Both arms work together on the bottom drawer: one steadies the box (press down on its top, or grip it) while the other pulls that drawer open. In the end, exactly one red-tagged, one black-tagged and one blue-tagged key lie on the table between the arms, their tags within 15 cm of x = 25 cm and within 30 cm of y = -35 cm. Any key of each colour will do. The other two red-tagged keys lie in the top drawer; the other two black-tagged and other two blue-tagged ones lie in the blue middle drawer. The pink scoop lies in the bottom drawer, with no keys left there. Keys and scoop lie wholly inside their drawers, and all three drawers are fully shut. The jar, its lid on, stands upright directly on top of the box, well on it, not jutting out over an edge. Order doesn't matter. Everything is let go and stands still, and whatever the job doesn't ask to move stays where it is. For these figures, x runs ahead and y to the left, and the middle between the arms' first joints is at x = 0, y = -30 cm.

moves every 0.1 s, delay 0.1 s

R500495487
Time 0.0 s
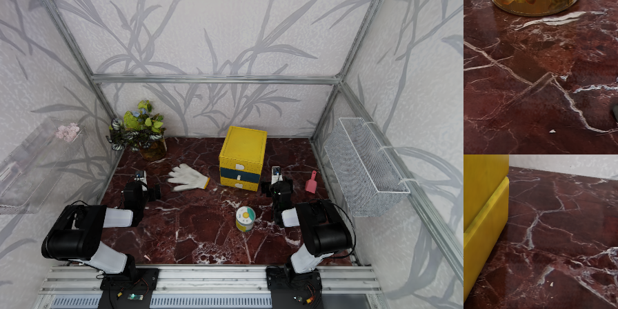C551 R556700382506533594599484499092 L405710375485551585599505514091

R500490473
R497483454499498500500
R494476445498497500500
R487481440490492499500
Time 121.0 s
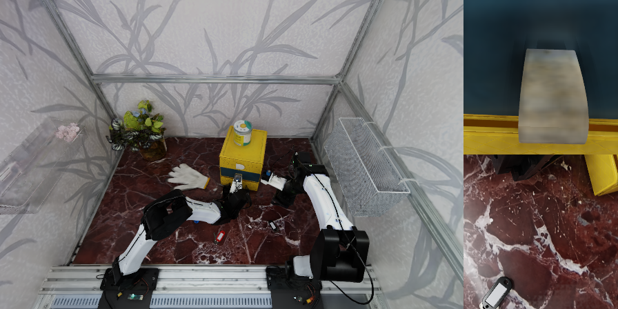C551 R549686349463591519544499590066 L513712378516540590598502482074

L507500503500504499500
L507499502500504499500
L506499502500504499500
L506500502500504499500
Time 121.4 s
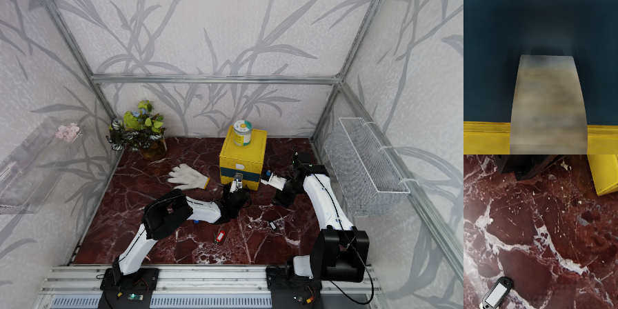C551 R549686349463591519544499590066 L514712379516540590598502481074

L505499502500503499500
L504500502
L502499501
hold
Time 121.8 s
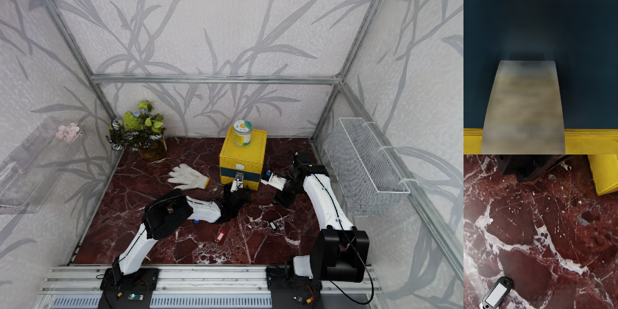C551 R549686349463591519544499590066 L515712379519540590598501479074

L498497487
L495494473
L490481456501500499500
L487463445502499498500
L490435450506498495500
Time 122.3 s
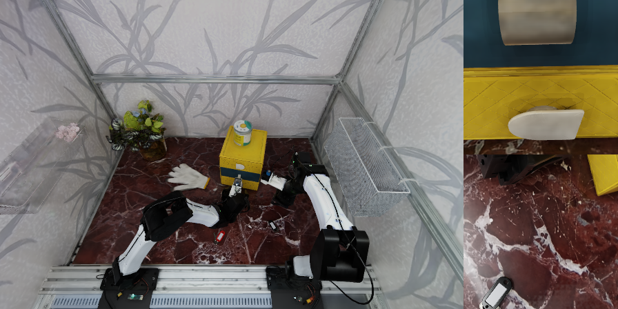C551 R549686349463591519544499590066 L512714369520542588597505476074

L489422460507496494500
L483427468507494496500
L479437469505494500500
L477456474503494503500
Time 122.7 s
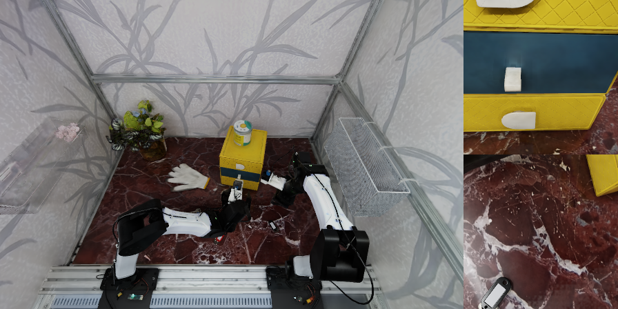C551 R549686350464591519544499590066 L513688358524532592597497475074

L479468477502495504500
L482484484501496504500
L485493490500496504500
L486497494500496503500
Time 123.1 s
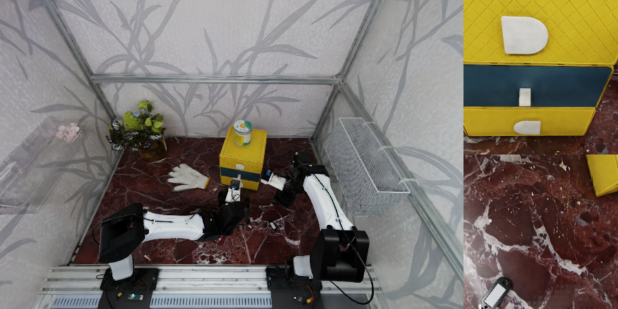C551 R549686350464591519544499590066 L511681354522531592597499477074

L488497494500497502500
L489495494
L490494495
L491495495
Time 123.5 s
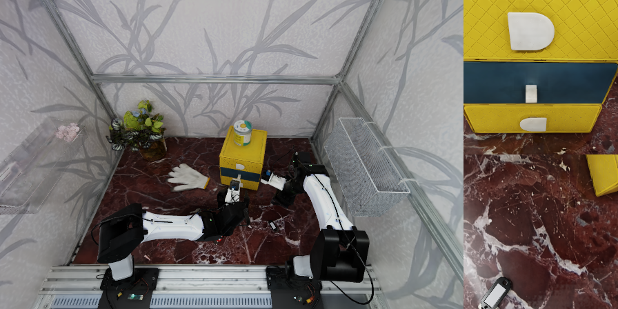C551 R549686350464591519544499590066 L510681353521532593597501478074

L494497497
L496500498
L498502499
hold
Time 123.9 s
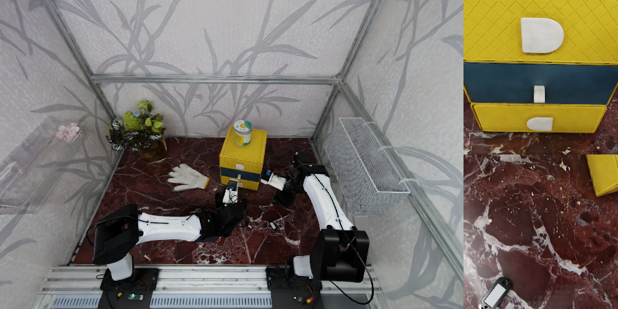C551 R549686350464591519544499590066 L508680352519531593598501480074

hold
hold
hold
hold
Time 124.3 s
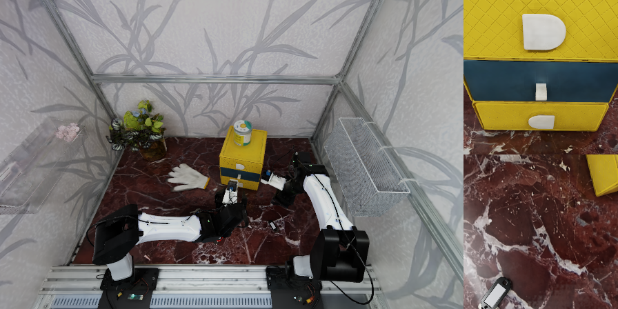C551 R549686350464591519544499590066 L508680352519531593598501480074

hold
hold
hold
hold
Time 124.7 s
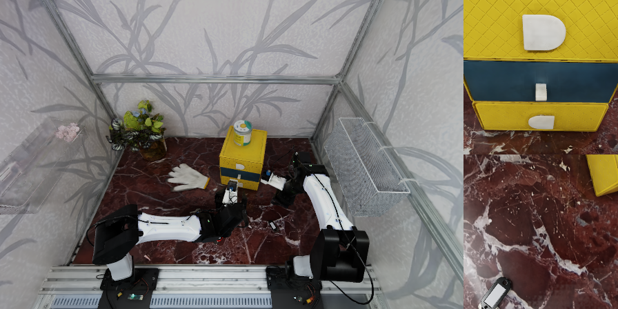C551 R549686350464591519544499590066 L508680352519531593598501480074

hold
hold
hold
hold
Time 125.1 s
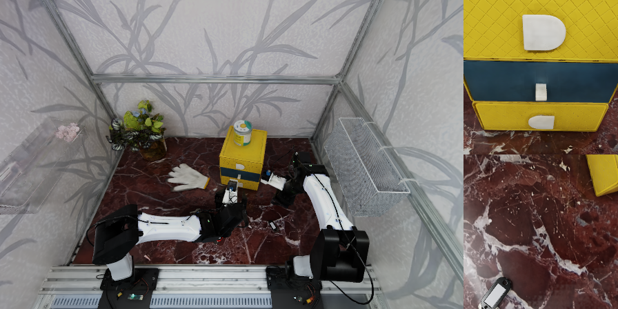C551 R549686350464591519544499590066 L508680352519531593598501480074

done
